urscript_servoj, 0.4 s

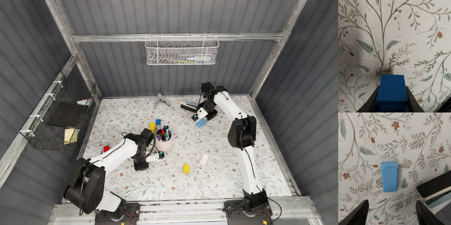R joints 14 141 136 -76 -3 -111, 494 -164 83, 13 10 -99, 80 58 16, 68. L joints -28 83 51 -58 -1 49, 201 200 56, -1 2 -100, -98 -21 1, 31. Camera -128 60 889, 63 -1 -77, -3 -100 -1
servoj([0.2442, 2.4552, 2.3733, -1.3202, -0.0574, -1.9432]) # right
rq_move(68) # right
servoj([-0.4954, 1.4545, 0.8939, -1.0135, -0.0149, 0.8605]) # left
rq_move(169) # left

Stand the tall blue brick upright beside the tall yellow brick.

rq_move(70) # right
servoj([-0.7120, 1.5588, 1.0232, -1.0466, -0.0232, 0.6485]) # left
rq_move(204) # left
